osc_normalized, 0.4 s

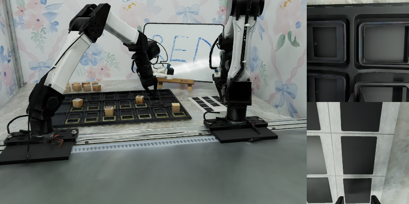R 235 -374 27, 0 -1 -100, 9 -100 1, 31. L 333 -81 32, 9 -31 -95, -100 -1 -9, 5. Camera -756 90 373, 93 -15 -32, -16 -99 0

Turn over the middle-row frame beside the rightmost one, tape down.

[0.003, 0.000, -0.023, -0.008, -0.007, 0.003, 0.05, -0.001, 0.002, -0.005, 0.000, 0.000, 0.000, 0.43]
